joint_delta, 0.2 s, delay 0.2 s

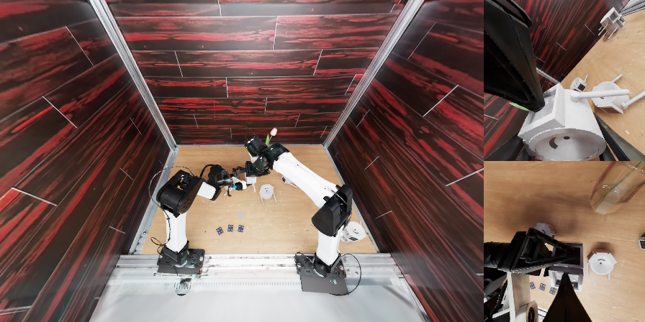R joints 40 113 111 -65 -1 30, 349 2 196, 28 26 -92, 22 -96 -20, 0. L joints -22 117 46 68 54 55, 361 8 145, 22 -98 -2, -58 -11 -80, 72. Camera -58 26 795, 63 4 -78, 5 -100 -1

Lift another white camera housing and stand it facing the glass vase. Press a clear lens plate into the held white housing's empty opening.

R498506501500503498500 L500498501508504500459
